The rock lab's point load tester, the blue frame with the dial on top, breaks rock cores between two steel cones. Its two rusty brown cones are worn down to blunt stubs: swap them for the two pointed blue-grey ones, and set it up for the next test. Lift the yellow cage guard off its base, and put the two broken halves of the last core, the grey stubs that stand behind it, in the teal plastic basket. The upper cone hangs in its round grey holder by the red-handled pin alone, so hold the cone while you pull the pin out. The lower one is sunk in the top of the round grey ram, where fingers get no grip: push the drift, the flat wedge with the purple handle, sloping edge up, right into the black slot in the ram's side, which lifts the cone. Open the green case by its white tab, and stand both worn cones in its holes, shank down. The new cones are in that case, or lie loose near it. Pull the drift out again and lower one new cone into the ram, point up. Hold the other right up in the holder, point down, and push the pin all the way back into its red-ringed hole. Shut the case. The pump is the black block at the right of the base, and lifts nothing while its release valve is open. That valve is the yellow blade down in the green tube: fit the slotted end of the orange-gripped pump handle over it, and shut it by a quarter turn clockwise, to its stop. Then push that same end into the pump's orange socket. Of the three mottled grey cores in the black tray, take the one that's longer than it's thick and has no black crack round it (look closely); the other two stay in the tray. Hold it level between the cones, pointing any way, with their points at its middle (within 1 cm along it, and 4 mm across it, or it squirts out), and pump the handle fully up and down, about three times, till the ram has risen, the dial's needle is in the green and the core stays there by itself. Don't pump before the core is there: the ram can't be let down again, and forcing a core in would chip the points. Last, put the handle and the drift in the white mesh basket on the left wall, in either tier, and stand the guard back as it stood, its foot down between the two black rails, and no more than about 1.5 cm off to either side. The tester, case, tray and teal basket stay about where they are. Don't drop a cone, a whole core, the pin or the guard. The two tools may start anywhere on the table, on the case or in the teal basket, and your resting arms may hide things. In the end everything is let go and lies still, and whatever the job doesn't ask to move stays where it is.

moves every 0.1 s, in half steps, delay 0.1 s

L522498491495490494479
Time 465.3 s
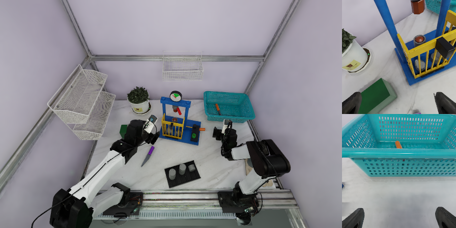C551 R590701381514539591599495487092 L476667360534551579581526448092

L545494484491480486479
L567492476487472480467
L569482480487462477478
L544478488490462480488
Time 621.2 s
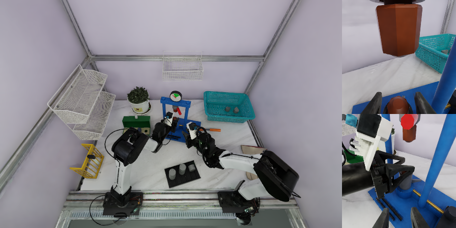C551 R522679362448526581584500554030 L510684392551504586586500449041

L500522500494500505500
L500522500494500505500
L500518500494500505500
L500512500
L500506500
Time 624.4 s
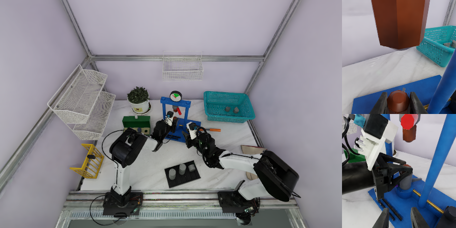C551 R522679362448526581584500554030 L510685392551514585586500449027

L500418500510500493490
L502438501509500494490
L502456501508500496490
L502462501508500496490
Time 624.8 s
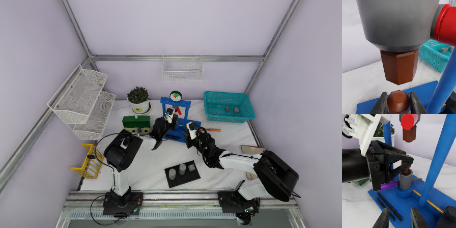C551 R522679362448526581584500554030 L509679392551513585586500449027

L503456502510500493490
L503452502510500493490
L503452502510500493490
L503458502510500493490
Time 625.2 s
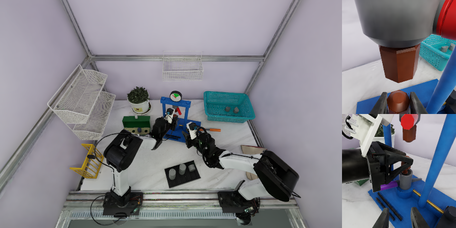C551 R522679362448526581584500554030 L509679392551513585586500449027

L502474501508500496490
L500492500
hold
hold
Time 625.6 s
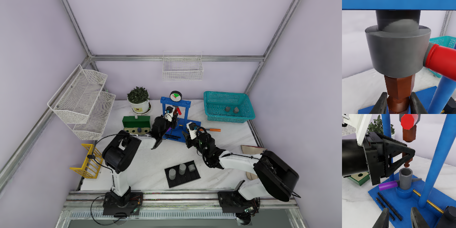C551 R522679362448526581584500554030 L510674393551509586586500449027

hold
L500504500
L500506500
L500508500
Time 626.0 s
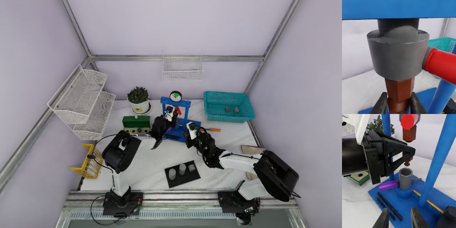C551 R522679362448526581584500554030 L510673393551508586586500449027

L500508500
L498510499
L484510508497496500490
L472510517497494500490
L461510521497492500490
L456510524497490500490
L459482501504492498490
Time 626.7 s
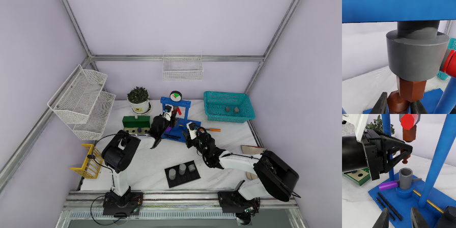C551 R522679362448526581584500554030 L506673395548508587587500452027

L465456476509496494490
L467458454508498496490
L465462448508498496490
L449476451504494498490
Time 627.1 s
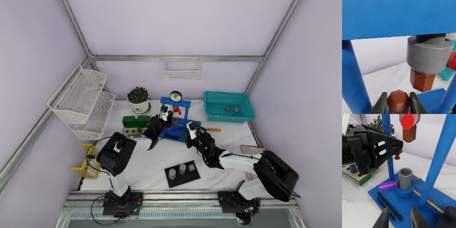C551 R522679362448526581584500554029 L501669391547505588588500453027

L436492456498488499490
L418500462494484501490
L409502468494480501490
L409508471492480501490
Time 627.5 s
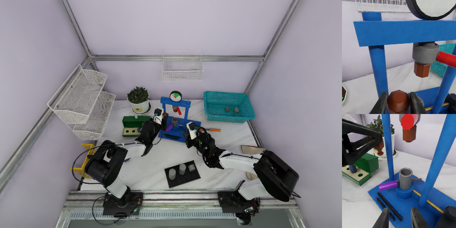C551 R522679362448526581584500554029 L492665384543502590590500457027

L408522475490480503490
L407530477486482505490
L407534479485482503490
L409536481485484503490
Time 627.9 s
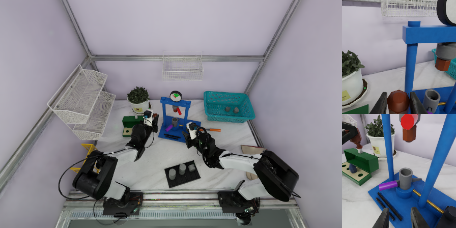C551 R522679362448526581584500554029 L477664380533502595595500467027

L413540481488486503490
L418546482485488503490
L419550484485490503490
L423544486488492503490
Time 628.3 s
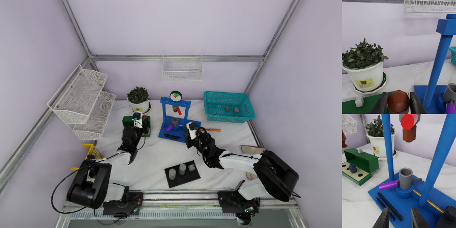C551 R522679362448526581584500554029 L461666379522504597598500478027

L423544489488492503490
L430558492485492503490
L438566495483494502490
L443578499482494501490
